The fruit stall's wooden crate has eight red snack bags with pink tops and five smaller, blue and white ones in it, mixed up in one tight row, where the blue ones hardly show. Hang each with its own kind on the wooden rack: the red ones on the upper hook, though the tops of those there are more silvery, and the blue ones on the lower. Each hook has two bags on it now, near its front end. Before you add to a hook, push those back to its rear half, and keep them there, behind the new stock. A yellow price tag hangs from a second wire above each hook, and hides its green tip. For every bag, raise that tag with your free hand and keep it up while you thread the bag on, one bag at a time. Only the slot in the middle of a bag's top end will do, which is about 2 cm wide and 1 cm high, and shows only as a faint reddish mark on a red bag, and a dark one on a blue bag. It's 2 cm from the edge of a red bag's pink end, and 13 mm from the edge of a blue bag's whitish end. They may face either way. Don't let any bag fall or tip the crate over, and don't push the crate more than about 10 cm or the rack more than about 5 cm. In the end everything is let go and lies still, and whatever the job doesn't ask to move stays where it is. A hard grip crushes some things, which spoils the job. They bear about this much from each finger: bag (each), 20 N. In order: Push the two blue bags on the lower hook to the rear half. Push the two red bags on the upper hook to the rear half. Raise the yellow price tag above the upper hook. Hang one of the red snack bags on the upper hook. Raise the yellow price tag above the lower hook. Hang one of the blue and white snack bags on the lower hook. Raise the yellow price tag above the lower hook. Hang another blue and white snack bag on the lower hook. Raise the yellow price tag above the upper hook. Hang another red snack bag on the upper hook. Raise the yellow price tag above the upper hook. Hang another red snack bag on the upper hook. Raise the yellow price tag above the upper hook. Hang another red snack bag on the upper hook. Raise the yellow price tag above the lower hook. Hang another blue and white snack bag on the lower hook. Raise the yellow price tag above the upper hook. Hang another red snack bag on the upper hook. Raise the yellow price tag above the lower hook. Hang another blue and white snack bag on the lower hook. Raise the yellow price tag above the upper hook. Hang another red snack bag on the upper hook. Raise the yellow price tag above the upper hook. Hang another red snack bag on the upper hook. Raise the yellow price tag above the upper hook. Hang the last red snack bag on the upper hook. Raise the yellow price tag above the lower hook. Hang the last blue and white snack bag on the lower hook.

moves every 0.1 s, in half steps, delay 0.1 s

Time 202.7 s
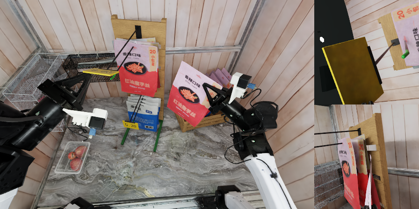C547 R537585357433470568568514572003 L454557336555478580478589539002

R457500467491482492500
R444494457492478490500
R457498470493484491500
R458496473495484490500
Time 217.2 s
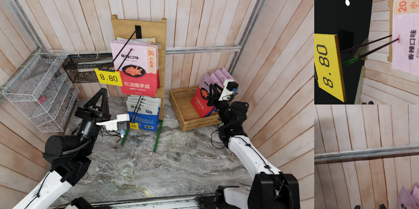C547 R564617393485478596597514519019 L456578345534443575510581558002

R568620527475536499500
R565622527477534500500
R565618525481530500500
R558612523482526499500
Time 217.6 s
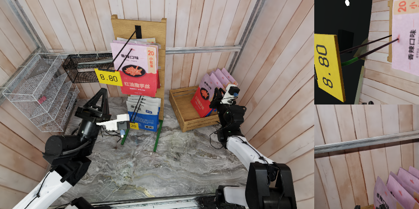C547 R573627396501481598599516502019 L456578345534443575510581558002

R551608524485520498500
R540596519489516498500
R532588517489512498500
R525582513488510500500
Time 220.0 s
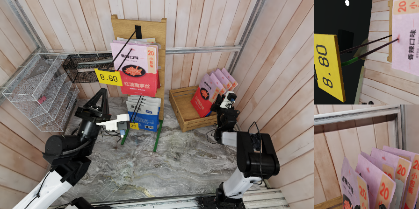C547 R585648406516486598598516486019 L456578345534443575510581558002

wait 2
R499500506 L507484516
R497500512 L514468532
R498500520 L519448542
R497492524 L516434543
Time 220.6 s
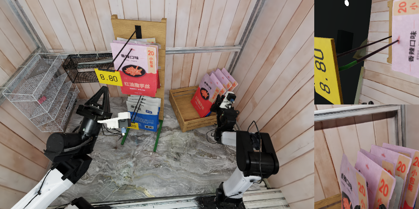C547 R585650407516488598598515486019 L457576348534443575510581557002

R498486527 L506452513
R501486526506498501500 L489460475
R501490526 L481464454503500499500
R499490525 L480462448501500503500
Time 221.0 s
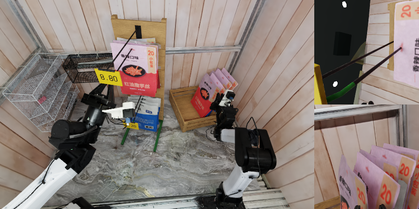C547 R586650411516487598598515486019 L460572351535445575510582556002

R499488525 L484468457496498507500
R499484525506500501500 L487470467494498510500
R489484519506498501500 L488474474491498515500
R478486513504494500500 L491482480487498518500
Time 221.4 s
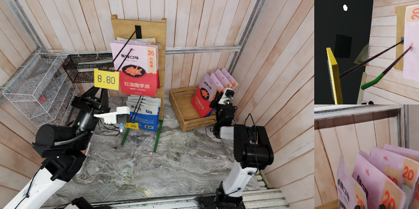C547 R586650414516487598598515486019 L458568344538447576509584554002

R472486509504492500500 L495488485485500521500
R465486512506490501500 L497490486487502522500
R462488524506480506500 L498492487487504522500
R463492534505472508500 L498492487488504523500
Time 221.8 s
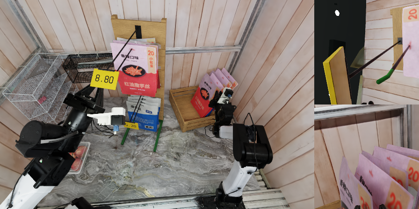C547 R584650416514487598598515488019 L458565342543455579503588548002

R465494542505464510500 L496492491488504523500
R462498545506458513500 L496490491488504523500
R462502545505456515500 L497490493488504523500
R460500539505456515500 L500492493489506522500
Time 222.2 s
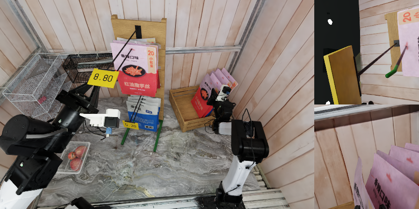C547 R581651422501486599598518502019 L456562339548463580496590544002

R466492526505466510500 L501500498491504518500
R474486512507476509500 L502502501493502519500
R476484504506484506500 L499496497496502519500
R482484503506488506500 L492482493499500518500
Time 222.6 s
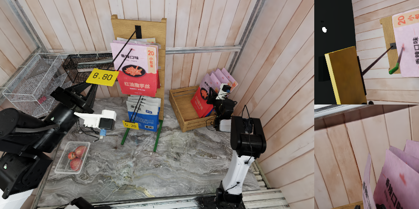C547 R579653426490486598597522513019 L456562338553471580490591539002

R483484501505490503500 L488478488502498515500
R485484502505492503500 L489480487503498514500
R485484502505492503500 L490484489502498513500
R487486502505494503500 L491482492502496513500
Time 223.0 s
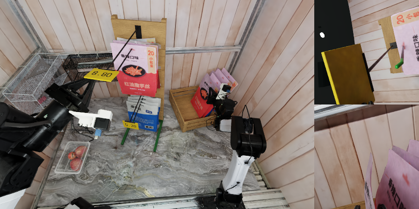C547 R578653426487485598596523516019 L455559337555475580485591539002

R490488501503496502500 L490480494503496514500
R493492500 L491484495503496511500
R495492501 L492490498502496508500
R496494500 L494494499504498505500
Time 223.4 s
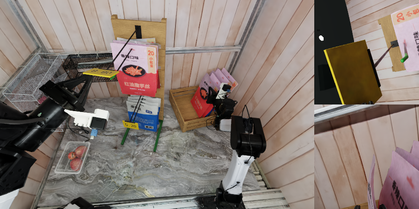C547 R578652427486484598595524518019 L454557336555478580480590538002

R497494501 L496494500
L496492500
L496492500
L496492500
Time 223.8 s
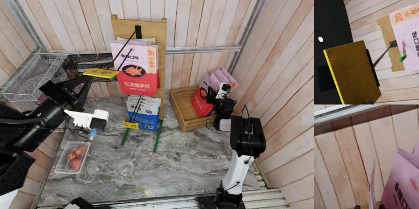C547 R577651427485484598595524519019 L454558336555479581479590538002

L496492500
L498492499
L499492497
L499492497
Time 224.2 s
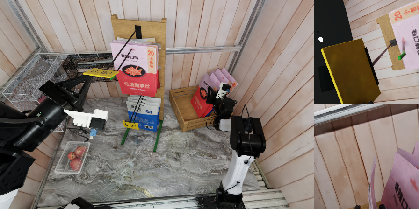C547 R577651427485484598595524519019 L454557336555479581477589539002

L499492497
L499494497
L499496497
L499496497
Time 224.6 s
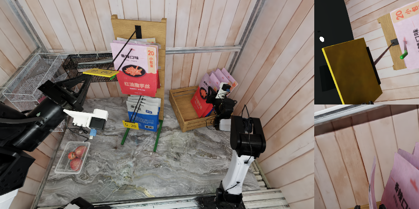C547 R577651427485484598595524519019 L454557336555478581478589539002

hold
hold
hold
hold
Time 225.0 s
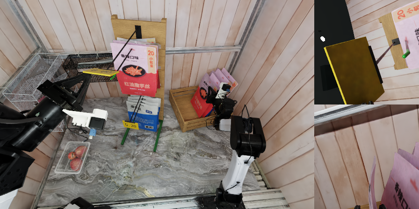C547 R577651427485484598595524519019 L454556336555477580478589540002

hold
R498500499500500500487
R500500500500500500487
R500500500500500500495
R499496497
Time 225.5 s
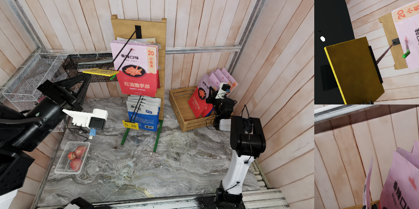C547 R576653427485486598595524518004 L454556336555477580478589540002

R504490498
R504490498
R504490498
R504490498
R502490497
R502492497
R502490497
R502492497
R502492497
R502494497
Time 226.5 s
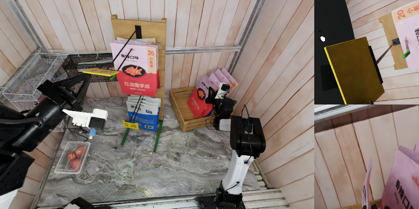C547 R576652427485485598595524519004 L454556336555477580478589540002

R501494498
hold
hold
hold
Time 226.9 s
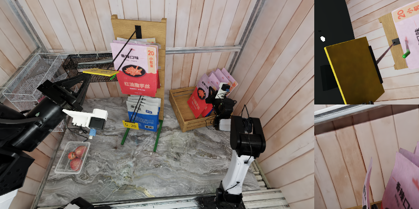C547 R576652427485484598595524519004 L454556336555477580478589540002

R501478498
R501458498
R496418500
R493376500
R490334501505500499500
R491358499507500500500
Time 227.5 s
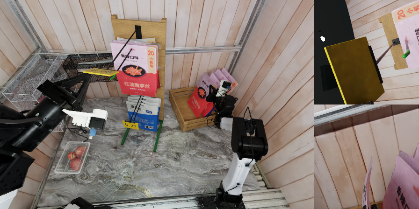C547 R576645427485487598595525518004 L454556336555477580478589540002

R487370499
R483392497
R481392496490500501500
R473398467496494500500
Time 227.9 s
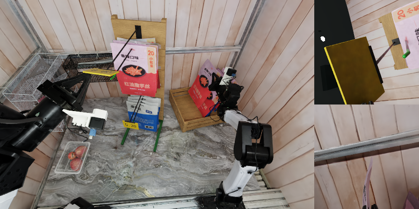C547 R575626428484482597595523520004 L454556336555477580478589540002

R466404440501490498500
R463424426502486497500
R455444419499480497500
R449466418498476496500
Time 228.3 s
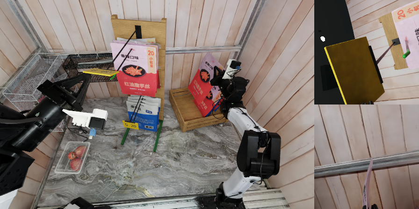C547 R572611420481479596595522524004 L454556336555477580478589540002

R447478417495476497500
R455486438495480497500
R456480437497480498500
R456476429499480497500
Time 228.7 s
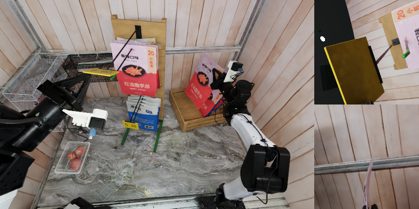C547 R565607409471479593592521533004 L454556336555478581478589540002

R452476417498478496500
R458478433499480497500
R458474433499480497500
R458480430497480498500
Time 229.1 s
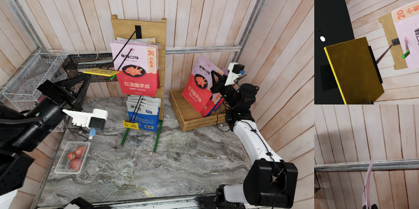C547 R560602399462477590589518542004 L454556336555478581478589540002

R454486421495478497500
R461490437495482497500
R460486434497480498500
R460490434495480497500
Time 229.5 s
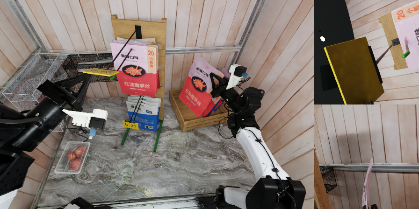C547 R555597388454475585585516550004 L454556336555478581478589540002

R456494425492478498500
R462496440492482498500
R463494438492482498500
R461496437492482498500
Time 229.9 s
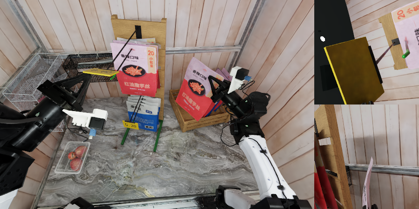C547 R549593378446474580580513558004 L454556336555478581478589540002

R458498430490480497500
R466502444490484497500
R463500445490482497500
R458502445490482497500
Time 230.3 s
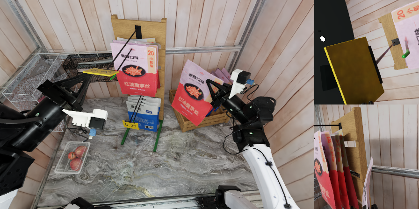C547 R544589367439473574575510566004 L454556336555478581478589540002

R449498437489478496500
R463498450490484497500
R461492449493484496500
R456486448496482495500
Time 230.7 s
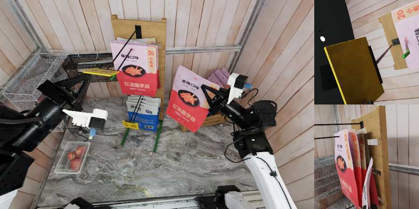C547 R537588358431474567567510573004 L454556336555478581478589540002

R446478438497478493500
R463478450499486495500
R462476447501486494500
R455480447501484494500
